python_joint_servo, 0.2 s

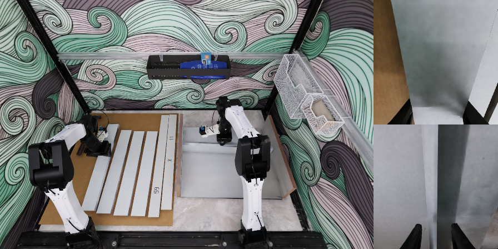R joints 8 127 115 -77 0 -79, 430 -240 113, 3 0 -100, 100 -5 3, 38. L joints 9 115 84 -56 4 10, 382 354 54, 7 -7 -100, -2 -100 7, 61. Camera -127 -75 895, 65 1 -76, 0 -100 -1
right.servo_j([0.146, 2.211, 2.011, -1.351, 0.004, -1.373])
right.gripper.move(0.038)
left.servo_j([0.163, 2.002, 1.466, -0.978, 0.073, 0.179])
left.gripper.move(0.061)

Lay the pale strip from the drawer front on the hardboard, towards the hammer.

right.servo_j([0.140, 2.206, 1.998, -1.356, 0.000, -1.378])
left.servo_j([0.165, 2.024, 1.445, -0.982, 0.006, 0.176])
left.gripper.move(0.045)
